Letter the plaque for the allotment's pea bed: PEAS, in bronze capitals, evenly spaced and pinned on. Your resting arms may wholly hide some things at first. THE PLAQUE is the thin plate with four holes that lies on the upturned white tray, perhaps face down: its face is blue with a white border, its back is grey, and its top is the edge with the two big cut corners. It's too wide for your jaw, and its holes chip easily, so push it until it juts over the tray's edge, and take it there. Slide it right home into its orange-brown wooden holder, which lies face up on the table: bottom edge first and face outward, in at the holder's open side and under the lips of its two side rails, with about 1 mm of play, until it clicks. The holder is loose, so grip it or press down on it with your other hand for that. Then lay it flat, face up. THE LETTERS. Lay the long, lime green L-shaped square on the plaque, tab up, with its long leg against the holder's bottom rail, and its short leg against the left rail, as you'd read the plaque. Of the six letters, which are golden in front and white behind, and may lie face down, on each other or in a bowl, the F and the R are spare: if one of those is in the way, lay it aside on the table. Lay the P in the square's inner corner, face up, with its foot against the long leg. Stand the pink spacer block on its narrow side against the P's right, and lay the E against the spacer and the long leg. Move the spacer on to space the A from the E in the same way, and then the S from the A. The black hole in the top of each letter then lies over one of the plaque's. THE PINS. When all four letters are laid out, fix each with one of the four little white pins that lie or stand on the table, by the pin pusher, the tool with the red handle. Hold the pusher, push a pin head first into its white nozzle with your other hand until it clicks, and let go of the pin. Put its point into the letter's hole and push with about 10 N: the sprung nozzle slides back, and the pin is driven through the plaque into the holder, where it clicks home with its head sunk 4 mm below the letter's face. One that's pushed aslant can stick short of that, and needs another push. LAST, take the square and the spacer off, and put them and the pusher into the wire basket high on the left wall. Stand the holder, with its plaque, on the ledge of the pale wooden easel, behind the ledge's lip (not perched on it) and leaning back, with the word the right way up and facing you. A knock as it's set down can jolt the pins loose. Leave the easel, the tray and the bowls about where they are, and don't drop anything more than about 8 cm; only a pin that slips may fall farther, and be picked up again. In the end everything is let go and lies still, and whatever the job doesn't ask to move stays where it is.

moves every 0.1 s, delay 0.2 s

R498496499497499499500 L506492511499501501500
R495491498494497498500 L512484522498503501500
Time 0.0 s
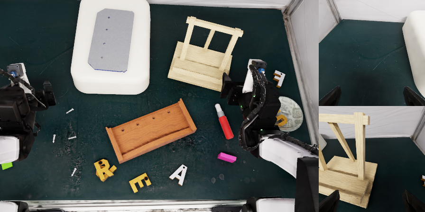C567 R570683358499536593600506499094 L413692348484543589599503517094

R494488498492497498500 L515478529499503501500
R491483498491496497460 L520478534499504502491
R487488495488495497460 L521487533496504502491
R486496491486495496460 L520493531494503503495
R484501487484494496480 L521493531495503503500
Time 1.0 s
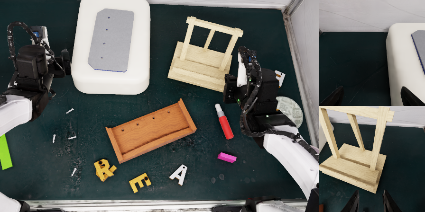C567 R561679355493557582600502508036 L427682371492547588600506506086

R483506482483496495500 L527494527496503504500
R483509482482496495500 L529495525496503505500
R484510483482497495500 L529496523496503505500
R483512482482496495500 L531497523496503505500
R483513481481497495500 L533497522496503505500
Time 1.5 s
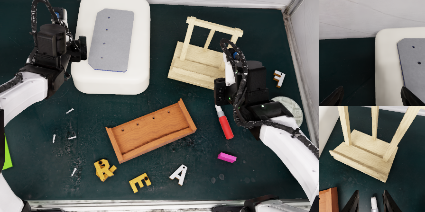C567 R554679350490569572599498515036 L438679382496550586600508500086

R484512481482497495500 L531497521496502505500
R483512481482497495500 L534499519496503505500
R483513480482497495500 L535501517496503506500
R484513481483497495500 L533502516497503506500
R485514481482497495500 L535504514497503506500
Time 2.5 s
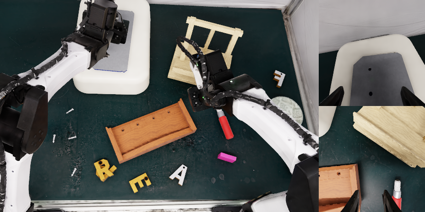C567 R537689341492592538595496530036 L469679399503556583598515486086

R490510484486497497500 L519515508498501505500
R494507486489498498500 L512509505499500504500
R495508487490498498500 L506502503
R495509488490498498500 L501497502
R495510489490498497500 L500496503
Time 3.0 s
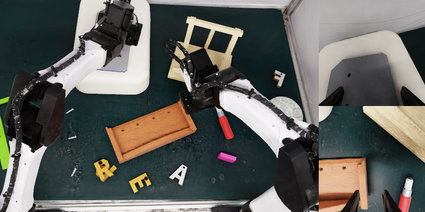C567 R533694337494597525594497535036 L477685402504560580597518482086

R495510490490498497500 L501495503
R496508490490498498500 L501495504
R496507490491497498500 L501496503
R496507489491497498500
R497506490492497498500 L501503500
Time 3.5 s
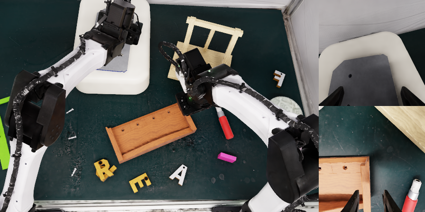C567 R532698336495598518593498536036 L477684403503559581597519483086

R498504490493497498500 L500504499
R499501491494498498500 L500502500
R499500492495498499500
R499500493495498499500
R499500492495498499500
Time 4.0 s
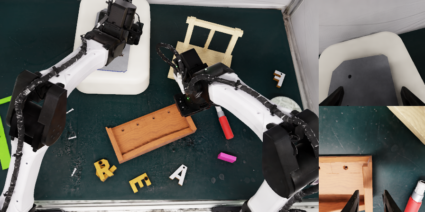C567 R531700335496599514593498537036 L477684403502559581596520483086

R500500493496498499500
R500500494497499499500
R501501496
R500500499
hold
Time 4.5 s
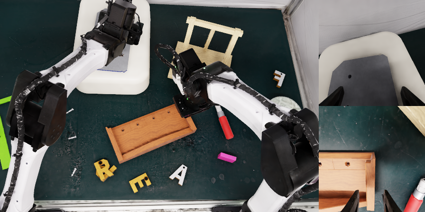C567 R531700334497599510592499539036 L477684403502559581596520483086

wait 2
R500505500499500499500 L500503500
R500510498497500498500 L501508501499500500500
R500515498496500498500 L501512501
R500517498496500497500 L501515501498500500500
R500514500497500498500 L501515501
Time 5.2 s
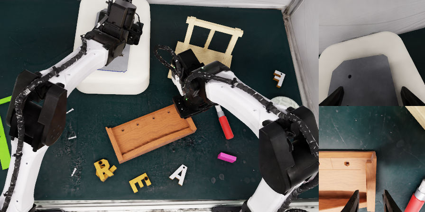C567 R531702333498600508592499539036 L477685403502559581596520483086

R500511501497500498500 L501512501498499500500
R500505503 L501507501
R500502502 L501507501
L500507500
L500507499
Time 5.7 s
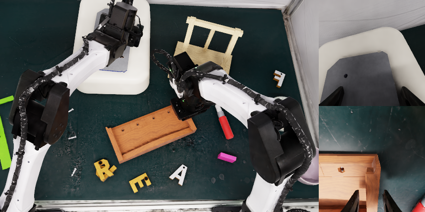C567 R530707333501600503592498539036 L478688403502560580596520483086

L500507499
L500506499
R501500500500500500465 L495507500
R501500499500500500465 L491506501
R502500500500500500486 L486506501499498500500
R501500499500500500487 L484507501499496500500
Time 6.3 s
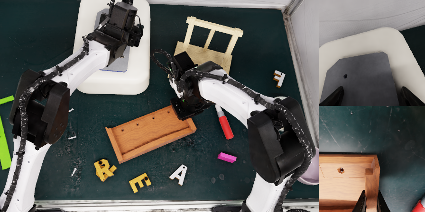C567 R530707333501600503592498539015 L478688403502560580596520483086

R501500499500500500487 L479507501499493500500
R501500499500500500487 L474506502499491500500
L468506502499489500500
L465506502498487501500
L465506500498487501500
L461506500498486502500
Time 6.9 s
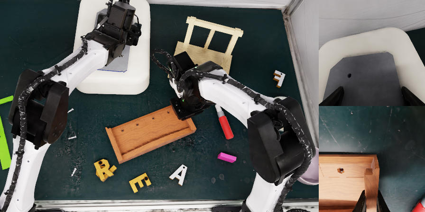C567 R530707333501600503592498539015 L476688404500560580597518487086

L457505500498485503500
L456505499498484504500
L456505498498484504500
L456505497498484504500
L455505496497484504500
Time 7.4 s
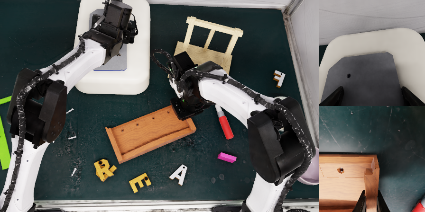C567 R530707333501600503592498539015 L470689404493560580599516497086

L454505495497484504500
L455505493497484505500
L455504493496485505500
L456504492496486506500
L459504492496488506500
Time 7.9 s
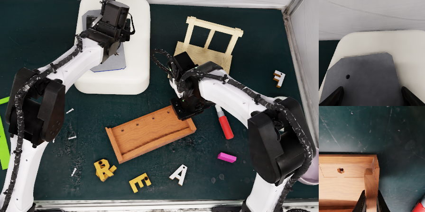C567 R530707333501600503592498539015 L465689404485560579599514508086

L457503492496488507500
L456503491496487507500
L454502491495487507500
L454502490495487507500
L457502491495488507500
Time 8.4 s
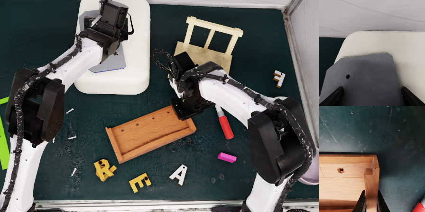C567 R530707333500600503592498539015 L463689404482559578598512513086

L459502491495489508500
L461501491495491508500
L462501491495491508500
L462502491495491508500
L466502491495492508500
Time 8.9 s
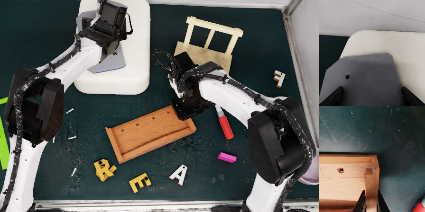C567 R530707333500600503592498539015 L461689404480560578598512517086

L477502492496495506500
L489503492496499505500
L495503493496500503500
L499503496497501502500
L500503498
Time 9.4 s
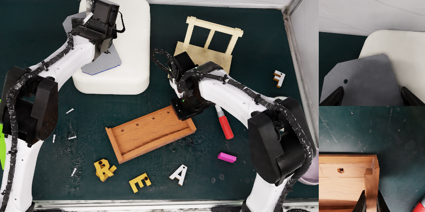C567 R530707333500600503592498539015 L452688402470560575595517524086

L501503498
L501503498
L501503498
L501503499
L501503499
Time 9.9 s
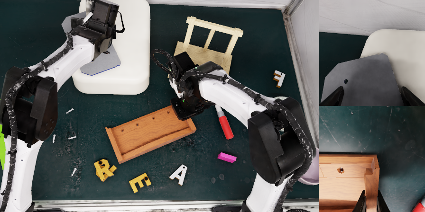C567 R530707333500600503592498539015 L452688402469560574595519524086

L501503499
L501503499
L501503499
L501502499
L510502502
L520502505
L526502508
L534504513
L530504513505501496500
L529505512506502495500
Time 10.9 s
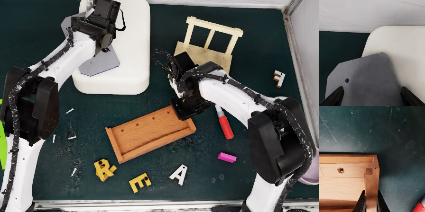C567 R530707333500600503592498539015 L452688401466563570594524523086

L527491510508503493500
L527476510510505493500
L526461510512505493500
L526447510514506493500
L526448510514506493500
L527449511516505491500
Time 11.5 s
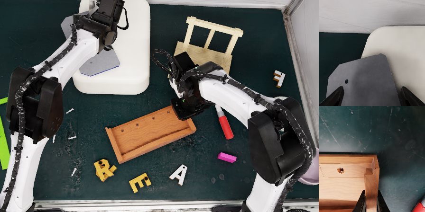C567 R530707333500600503592498539015 L452687402464563569593528523085

L525450509519504483460
L523451505520502475460
L522452499522502468464
L523449500525502463483
L520450498526501460491
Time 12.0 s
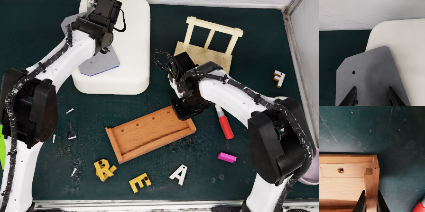C567 R530707333500600503592498539015 L451685396467566567594527520043

L520450499527501459500
L522452498527502459500
L523452498528503459500
L522452499527504459500
L521450500527504459500
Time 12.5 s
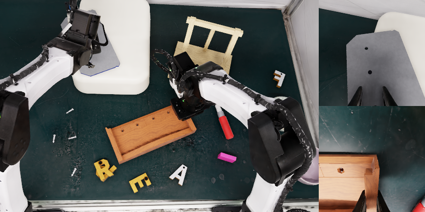C567 R530707333500600503592498539015 L447685384481569569597501525030

L520449502527505460500
L520449502527505460500
L519450504527507461500
L518449505527507461500
L516449507526508462500
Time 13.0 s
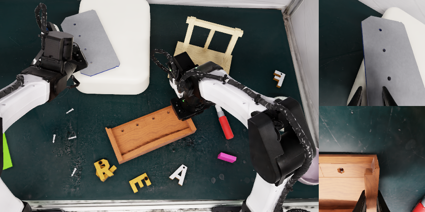C567 R530707333500600503592498539015 L443688371501567574590468528030

L516447508526509463500
L514446512526511464500
L513447514526512464500
L512448517526514465500
L512451518525515467500
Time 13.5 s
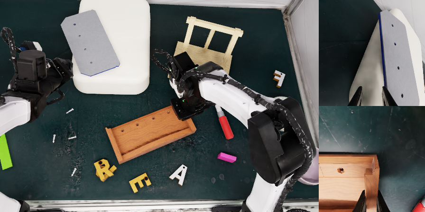C567 R530707333500600503592498539015 L437692363522557579571435527030

L511457520523517468500
L510462520522518470500
L508463524521520471500
L507462527521521472500
L506459534522523474500
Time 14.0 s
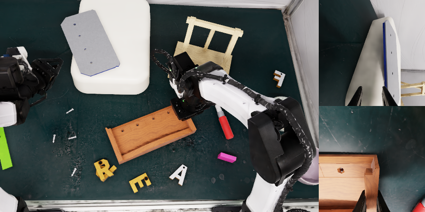C567 R530707333500600503592498539015 L431695365542540581545413520030

L506458537522524476500
L508461536520525479500
L510465531518524483500
L512468523517522487500
L514469514516519491500
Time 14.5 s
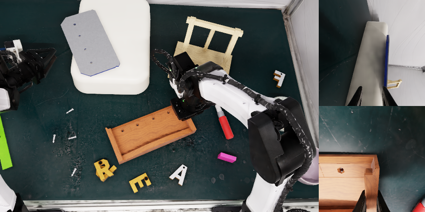C567 R530707333500600503592498539015 L425698378561520576517402512030

L515472510515518493500
L515474510514517494500
L514476510514515496500
L514479508513514497500
L513480506513514497500
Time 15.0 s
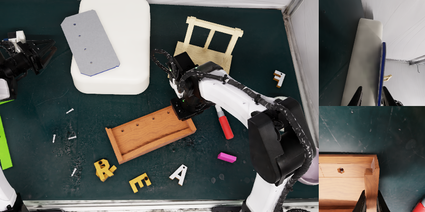C567 R530707333500600503592498539015 L424697385572510569505401509030

L513480507513513498500
L512481506513513498500
L512480504513512499500
L512479502514511499500
L513479500514510500500
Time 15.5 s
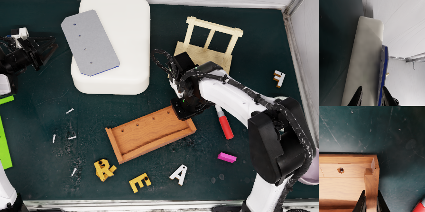C567 R530707333500600503592499539015 L424699388577507564500400510030

L513479499514509501500
L513478499515508502500
L512478499515508502500
L512478499515508502500
L511480499514507502500
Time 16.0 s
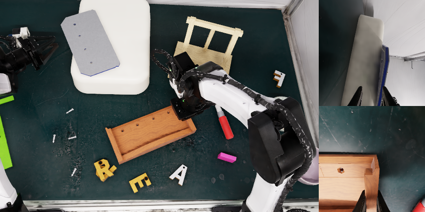C567 R530707333500600503592499539015 L424699388578505562498401510030

L509483498512505502500
L507487498511503502500
L505489499509501502500
L503492500508500502500
L501494501506500502500
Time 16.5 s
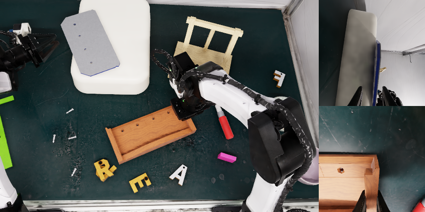C567 R530707333500600503592499539015 L426695388582501558499400503030

L499496501503499501500
L499498501
hold
hold
hold
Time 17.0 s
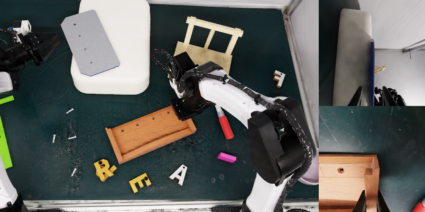C567 R530707333500600503592499539015 L427693388582499557500400498030

L505500504
L510500506
L514499508
L514500510
L511501511
L509503512
L508505512497498500500
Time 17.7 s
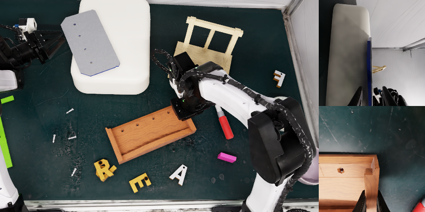C567 R530707333500600503592499539015 L432692390583498556501400496030

L509506512497498499500
L506506509497498499500
L502506506497498499500
L499506504497498499500
L497504503497498500500
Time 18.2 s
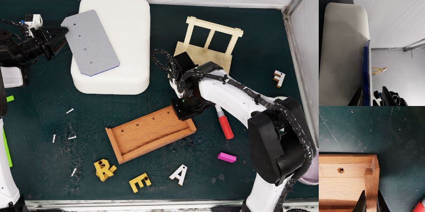C567 R530707333500600503592499539015 L436692393583498555501400495030

L497504503497498500500
L498504503497498500500
L498503503498499500469
L498501502499499500469
L499500501500500500489
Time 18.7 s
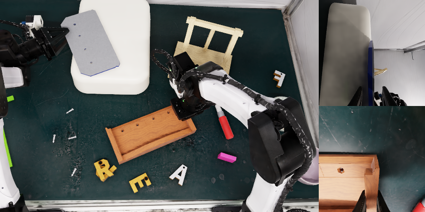C567 R530707333500600503592499539015 L435693394583499556501400497021

L499500501500500500494
L499500501500500500494
L500500501500500500494
hold
hold
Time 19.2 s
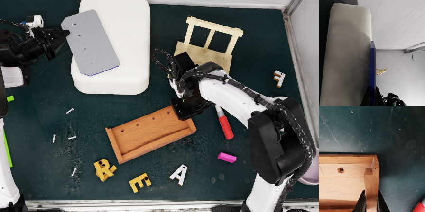C567 R530707333500600503592499539015 L435693394583499556501400498007

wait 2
L500493500
L500485500
L500478500
L499471500
L499464499
L500458499
L501452498
L501448497504500500494
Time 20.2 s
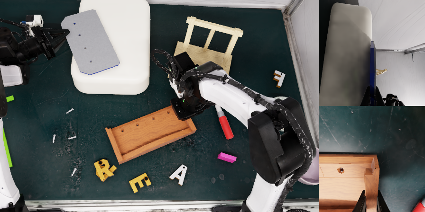C567 R530707333500600503592499539015 L435692394582501557500400501007

L501453496505501500494
L501462495505501500494
L502470495505502500494
L502473494504502500494
L502473494504502500494
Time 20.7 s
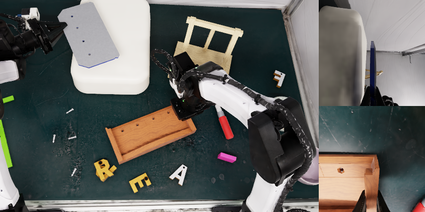C567 R530707333500600503592499539015 L435685395582501558500400502007

L502473494505502500494
L502473495505501500494
L502478497504501500494
L501486498503501500494
L501496498
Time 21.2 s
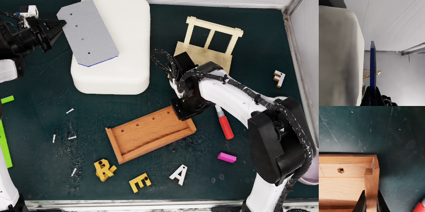C567 R530707333500600503592499539015 L435682395582501558501400501007

L501502499
L501503499
L501503499
L500503499
L500504500
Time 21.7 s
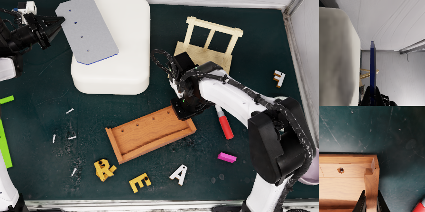C567 R530707333500600503592499539015 L435678394582499558501400498007

L500504500
L500503500
L500503500
L500504500
R500489500 L503488488505501505494
R500478500 L506472477512502509494
R500467500 L509460471518503513494
R499458503 L510447473523504515494
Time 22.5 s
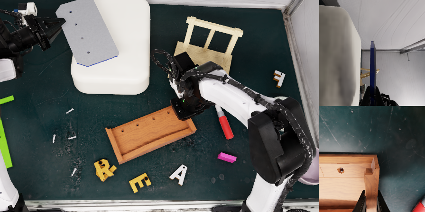C567 R531706332501600502592498540015 L436679392582500557502400498007

R495453508505497505490 L512450476525504517494
R492450510507494508490 L514462475523504517494
R489457510508488511490 L516475474520504516494
R487465510508484513490 L516481473519505516494
R485473510507481514490 L516481472519505516494
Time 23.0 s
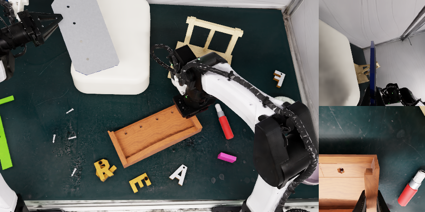C567 R533698331505600499590496543015 L438661384584500555518405473007

R483475511507479515490 L516479471520505516494
R480476512508478517490 L517478469521505516494
R478474513508477518490 L518480468521505516494
R477473515509477519490 L517483466521506516494
R475474516510477519490 L516486466520506516494
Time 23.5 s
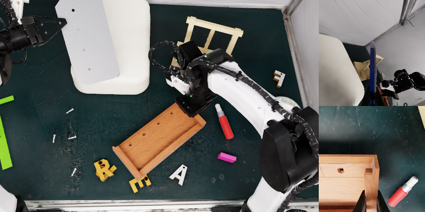C567 R532693330498600500576502565015 L445651373586504550534422448007

R474473517510477520490 L514488465520506516494
R474473517510477520490 L514489464520506516494
R474472517510477520490 L513491462520506515494
R474473516510477520490 L512493461520506515494
R474475515509477519490 L510495460520506515494
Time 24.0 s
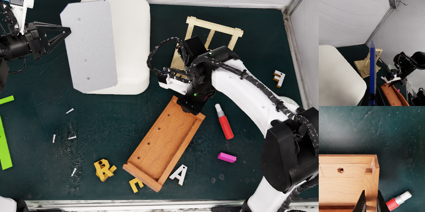C567 R529691331487599499555508583015 L450644362588508546542444429007

R474477514508477519490 L509495460520507515494
R475478513507477519490 L508497460521507515494
R476482511505477518490 L508499459520508515494
R478485509504477517490 L509502458520508515494
R479487507503478517490 L509502458519508515494
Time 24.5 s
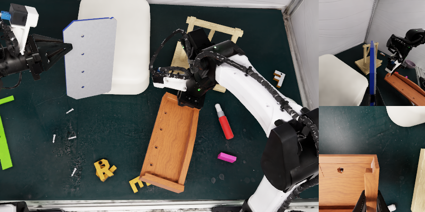C567 R524686334473596499524508597015 L454637345589512543545476414007

R480487505502478516490 L509504458519509514494
R480486505502478516490 L508505459519509514494
R481485504502478516490 L509507459519509514494
R483486503502478516490 L510508459519509514494
R485486501501478516490 L511509460519509514494
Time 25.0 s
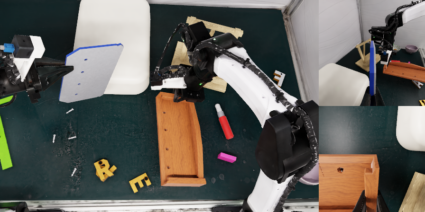C567 R520685335463593492493506600015 L458635330591517539538508408007

R486487500500478515490 L511509462520509514494
R488488499499485513490 L512510463520509513494
R490489497498492510490 L513511465519509513494
R492489496497498508490 L515512466519510513494
R493490497497501507490 L515512468520510513494
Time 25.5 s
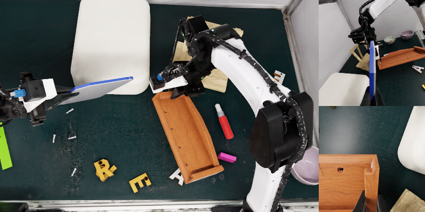C567 R518684336457589484466500594015 L463634315591523534525537411007

R493490499497502506490 L516513470520509513494
R493490500497503506490 L516514472520508513494
R494491500497503505490 L518513475521508513494
R495494500498503504490 L518514477521508512494
R497497499498502502490 L518515480521508512494
